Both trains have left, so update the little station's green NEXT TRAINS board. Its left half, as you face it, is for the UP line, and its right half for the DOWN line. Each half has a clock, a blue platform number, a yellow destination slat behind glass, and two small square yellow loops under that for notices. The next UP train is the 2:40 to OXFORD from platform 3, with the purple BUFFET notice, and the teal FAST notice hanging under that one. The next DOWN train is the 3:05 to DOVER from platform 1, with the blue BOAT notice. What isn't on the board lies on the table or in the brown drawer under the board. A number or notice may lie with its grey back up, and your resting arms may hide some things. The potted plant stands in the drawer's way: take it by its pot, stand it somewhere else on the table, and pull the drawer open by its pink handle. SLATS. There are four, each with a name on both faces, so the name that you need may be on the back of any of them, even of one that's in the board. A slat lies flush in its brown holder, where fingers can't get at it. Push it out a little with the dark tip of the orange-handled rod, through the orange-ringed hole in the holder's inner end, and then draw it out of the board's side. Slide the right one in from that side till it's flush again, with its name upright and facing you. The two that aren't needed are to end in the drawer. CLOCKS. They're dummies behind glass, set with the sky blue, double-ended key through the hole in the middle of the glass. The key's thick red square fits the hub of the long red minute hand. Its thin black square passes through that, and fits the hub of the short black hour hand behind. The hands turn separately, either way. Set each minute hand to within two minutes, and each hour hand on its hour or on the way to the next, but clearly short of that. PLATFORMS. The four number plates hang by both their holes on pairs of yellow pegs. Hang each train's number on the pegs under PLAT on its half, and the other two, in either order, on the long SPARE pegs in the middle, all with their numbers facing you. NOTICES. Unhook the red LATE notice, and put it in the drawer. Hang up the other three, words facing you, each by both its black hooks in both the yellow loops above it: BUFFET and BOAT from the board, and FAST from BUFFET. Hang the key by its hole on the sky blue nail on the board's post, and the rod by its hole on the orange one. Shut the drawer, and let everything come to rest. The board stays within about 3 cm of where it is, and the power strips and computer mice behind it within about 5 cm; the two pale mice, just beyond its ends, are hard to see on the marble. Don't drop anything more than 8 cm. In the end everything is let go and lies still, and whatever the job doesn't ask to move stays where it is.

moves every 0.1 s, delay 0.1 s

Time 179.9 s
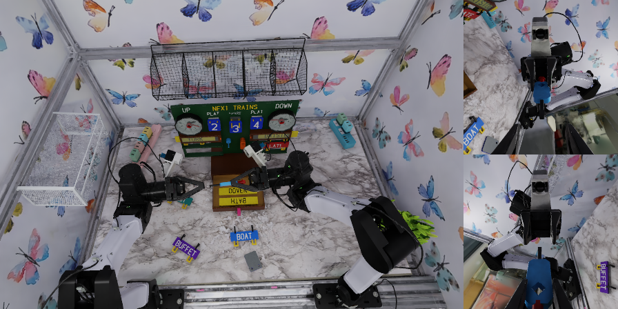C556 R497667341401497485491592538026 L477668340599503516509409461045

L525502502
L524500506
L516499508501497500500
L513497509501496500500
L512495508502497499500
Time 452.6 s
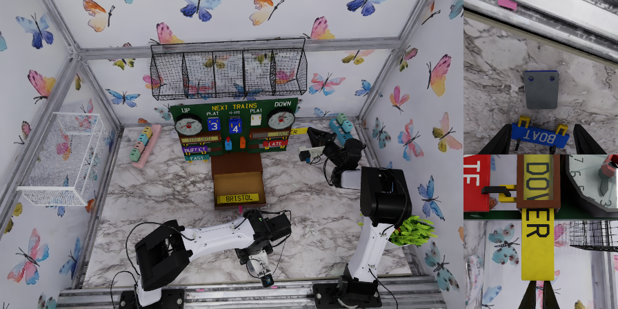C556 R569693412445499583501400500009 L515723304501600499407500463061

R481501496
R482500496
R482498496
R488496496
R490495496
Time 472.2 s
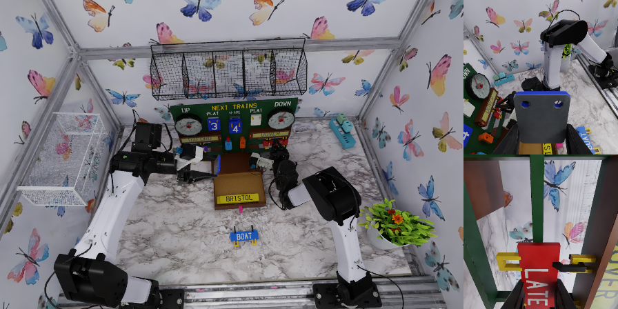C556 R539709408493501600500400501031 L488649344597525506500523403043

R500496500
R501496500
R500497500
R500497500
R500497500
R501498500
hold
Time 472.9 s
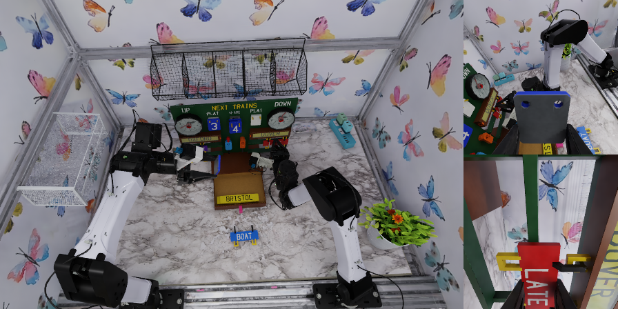C556 R539708408493500600501400500031 L488649344597525506500523403043

hold
hold
R499501498
R499501496
R499501495
R500499495
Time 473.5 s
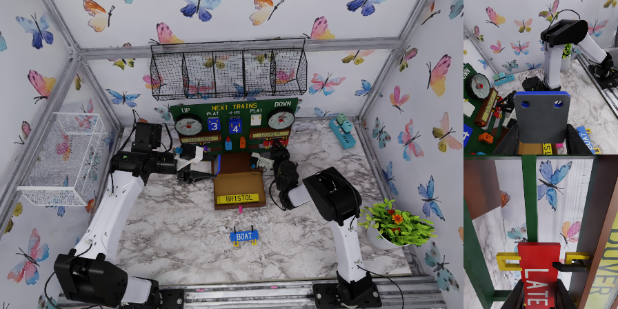C556 R539708408493500600501400500031 L488649344597525506500523403043

R499499496
R499500497
R498500498
R498500499
R498500499
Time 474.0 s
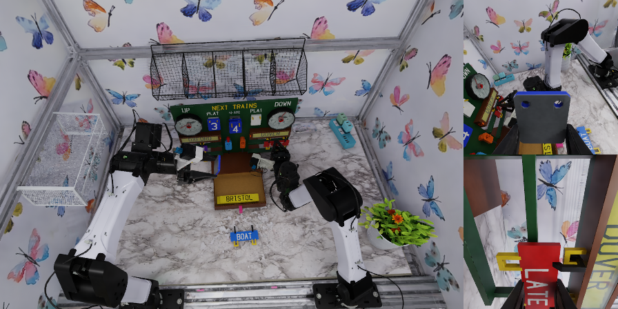C556 R540708407492500600501400500031 L488649344597525506500523403043

R498500499
hold
hold
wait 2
R500500496 L498510490499498503490
R501500493 L495521479499496506490
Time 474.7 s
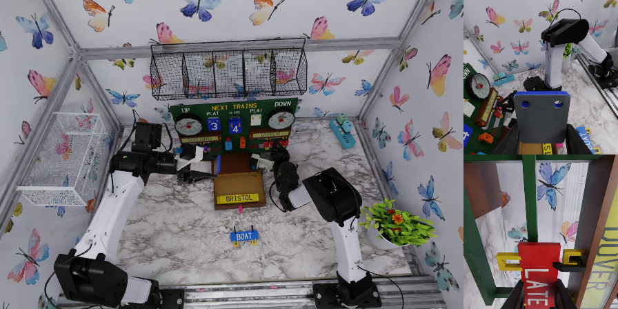C556 R539708406492500600501400500031 L488649344597525506500522403043

R501500491 L494524473500495508490
R498501486497500500490 L492519469504493508490
R495501481494500500490 L491517469506492509490
R493502479492500500490 L492520472505492508490
R490506483487500500490 L492521474504491509490
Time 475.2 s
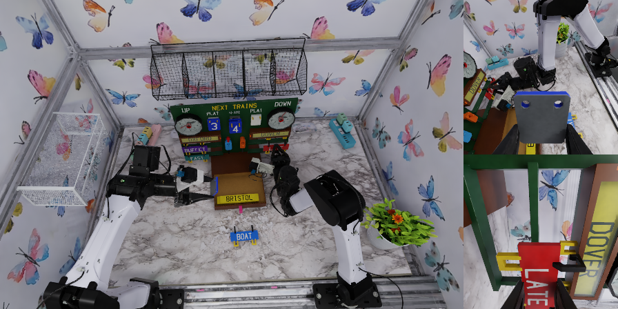C556 R538707401492502600501400502031 L485661333593535511505519402043

R489513488482500499490 L491524476503491509490
R490519491479501498490 L491523477503491508490
R490523491477501498490 L491523477503490508490
R489525491476501497490 L491524477503489508490
R489523492477501497490 L491522478503490507490
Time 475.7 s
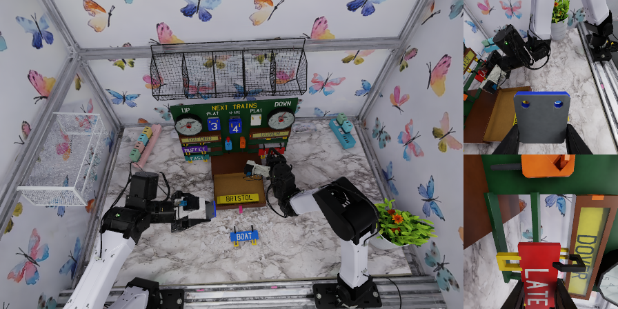C556 R533706395491518598501402519031 L482673321587545520511521403043

R488521491477501497490 L490522479503489507490
R488521489476501497490 L489524479503488507490
R490520489477501497490 L490524480503488507490
R488521486474501497490 L492513491503490504490
R487522483472501497490 L494503502502492502490
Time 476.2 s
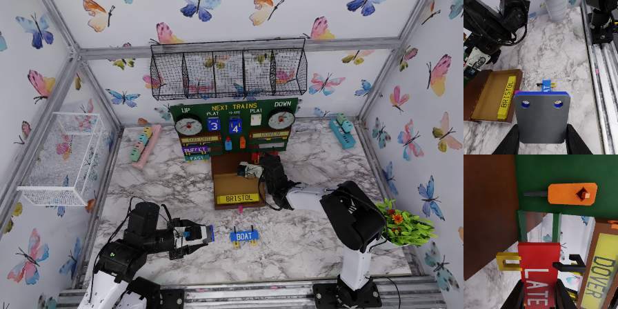C556 R527709392491540591499409540031 L479683308581552529517526405043

R484522481469501497490 L496499507500493501490
R483523477467500496490 L498499506501495500490
R484527475465500496490 L499498504501497500490
R486535472463500495490 L500497503
R487545469461500493490 L500495503
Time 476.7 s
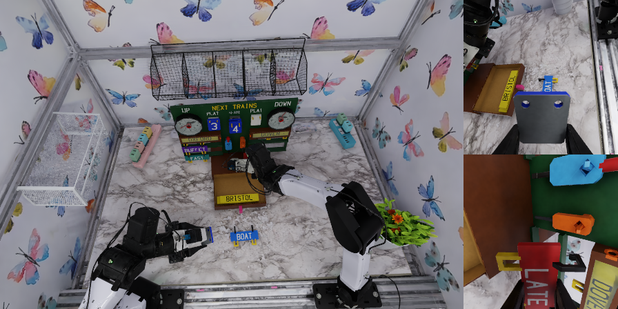C556 R518705389491562578500422563031 L478685308578554533522526406043

R489550465460499492490 L500495502
R489547463460499492490 L501495501
R489541462460499493490 L501496501
R495535468468499494490 L501496501
R498534467470499494490 L500497501
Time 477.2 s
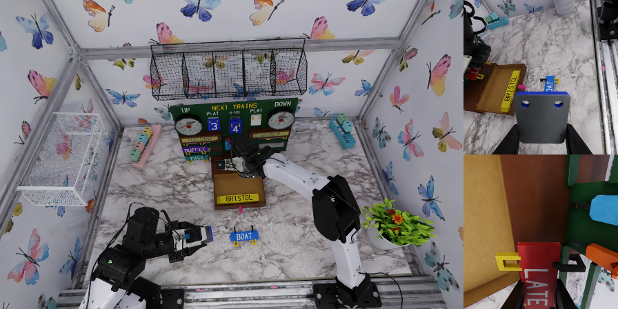C556 R510710384492585553497447585031 L478684309578553534523526406043

R500534467471499493490 L500498500
R496531471472499494490 L500498500
R498529474477499495490 L500498500
R501527472478500494490 L501498499
R503526473478500494490 L500498499
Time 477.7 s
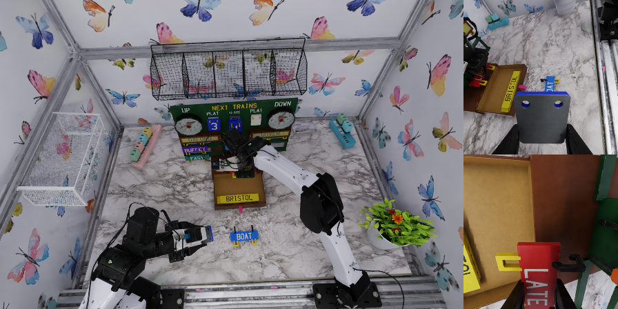C556 R506713379494594535495465594031 L478684309578553534523527406043

R500525477479499495490 L500498500
R500525476479499495490
R501526474478499494490
R502525475480499494490
R505525476482499494490
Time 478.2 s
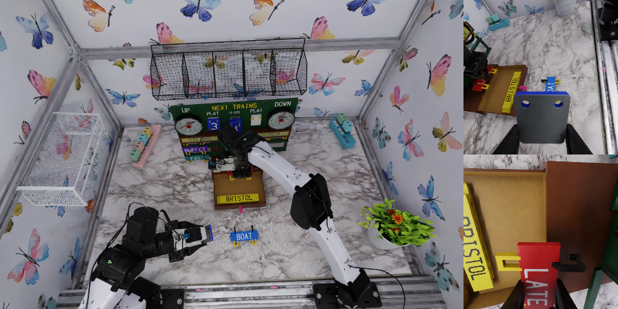C556 R503714378494597524495476597031 L478684309578553534523527407043

R508524476484500494490
R509522479486500495490
R507521482488500496490
R506520484489500496490
R507521485490500496490
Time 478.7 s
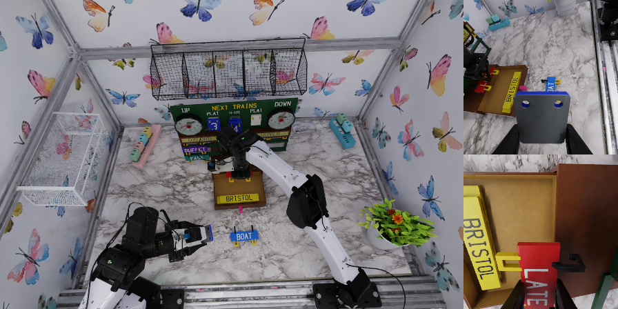C556 R503715376495598519495481598031 L478684309578552534523527407043

R506519486491499496490
R505513490493500497490
R504508493495500498490
R503503496
R501498500
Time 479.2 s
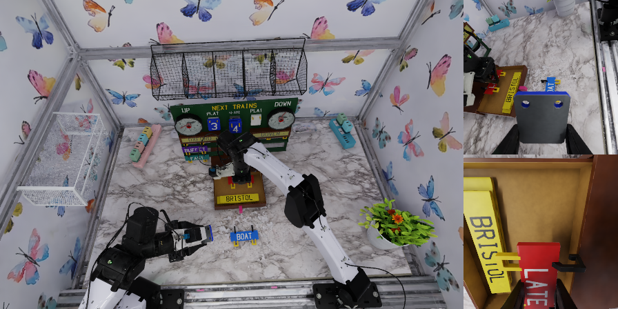C556 R504721372499600509494491599031 L478684309578552534523527407043

R500496502
R500496503
R499496503
R499496502
R499496502
R500498501
hold
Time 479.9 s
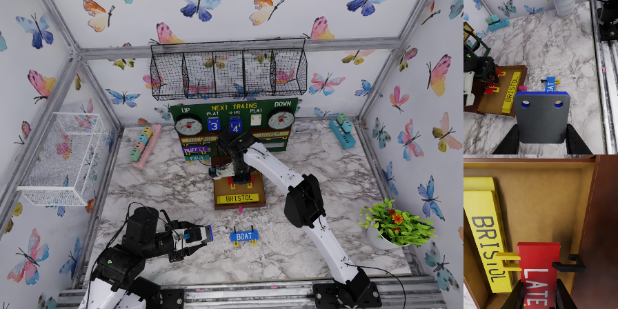C556 R504721372499600509494491599031 L478684309578553534523527406043

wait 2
R500507501
R500514501
R501520501
R500515502501499500490
R498508505503499502490
R497504506503499502490
R499506504
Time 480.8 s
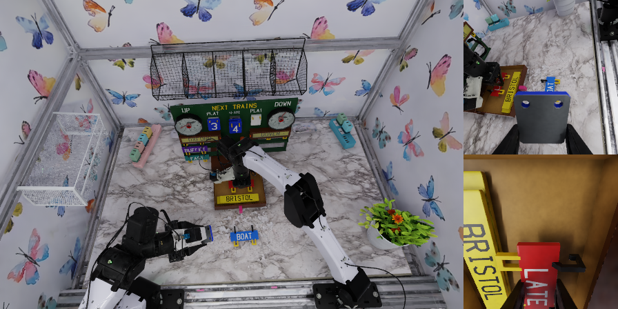C556 R505728371500600507494493600031 L478684309578553534523527406043

R499504504
R500506503
R501508501
R501507501
R501504502
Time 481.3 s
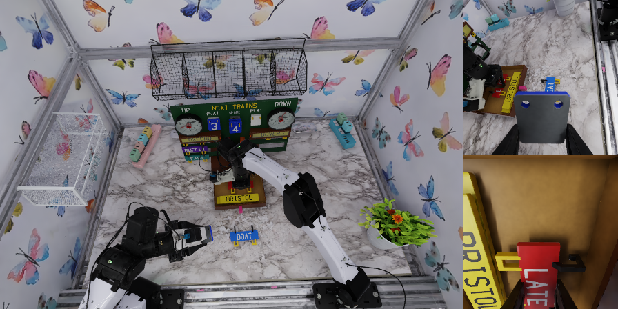C556 R504731371500600508494492599031 L478684309578553534523527406043

R500501502
hold
hold
hold
hold
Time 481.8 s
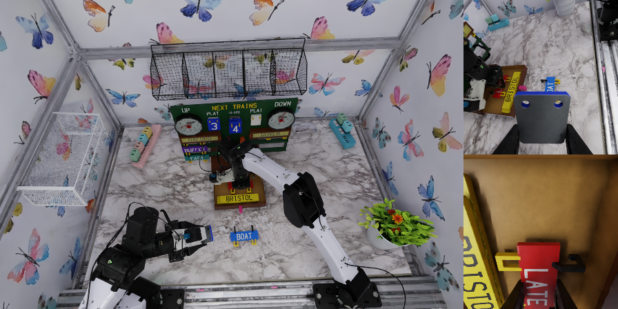C556 R504731372499600509494491599031 L478684309578553534523527406043

hold
R501497501
R501497502
R501497502
R500497502
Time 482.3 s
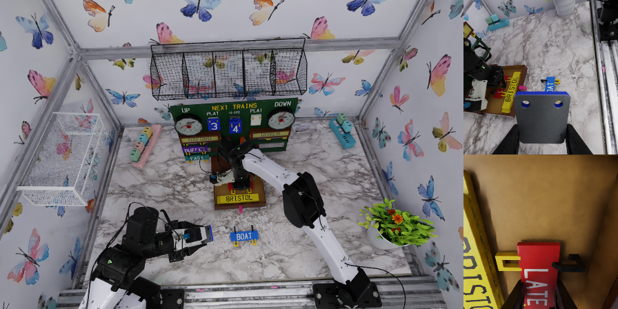C556 R504732371499600508493492599031 L478684309578553534523527406043

R501497502
R500497501
R500497500
R500497500
R500497500501500500514
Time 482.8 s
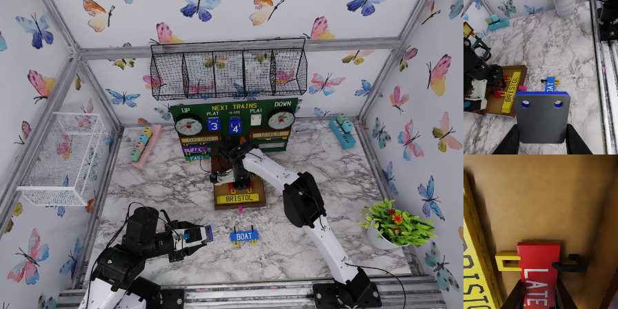C556 R504732372499600509493491599031 L478684309578553534523527406043

R500498500501500500510
R500499500500500500507
hold
hold
hold
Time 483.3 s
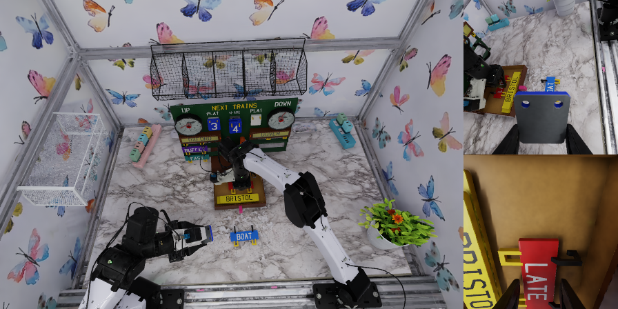C556 R504731372499600509493491599041 L478684309578553534523527406043

R499493498
R499485497
R499469496
R501458494
R502467493
R505486491497500497500
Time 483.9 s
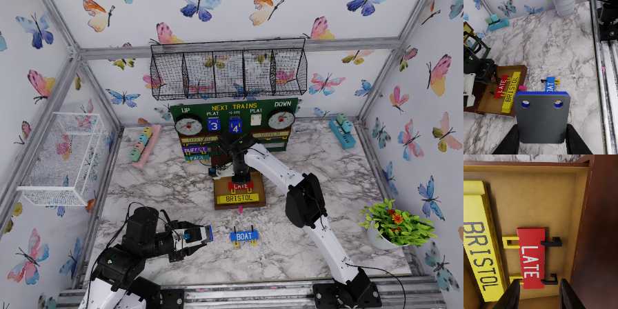C556 R503720374496599513493487599041 L478684309578553534523527406043

R507503488495500496500
R505506490496500496500
R502506493497500497500
R502506494498500498500
R500505495
